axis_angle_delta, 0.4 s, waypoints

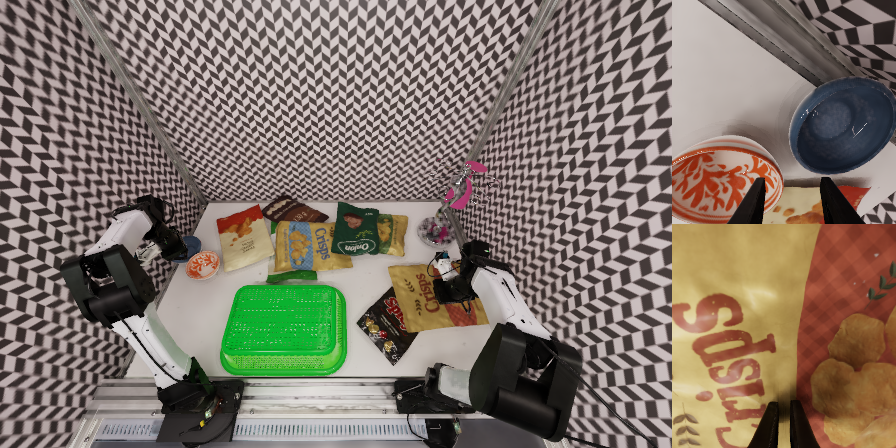R 246 -369 88, 19 9 -98, 11 -99 -7, 7. L 402 493 100, 15 11 -98, 79 58 18, 39. Camera -45 -55 793, 64 1 -77, 0 -100 -1

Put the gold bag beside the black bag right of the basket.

right position: -0.2 0.0 0.6; rotation: 0.72 0.69 -0.08 0.6; gripper: 0.4
left position: 0.0 0.0 0.0; rotation: -0.11 -0.99 -0.08 0.1; gripper: 3.6
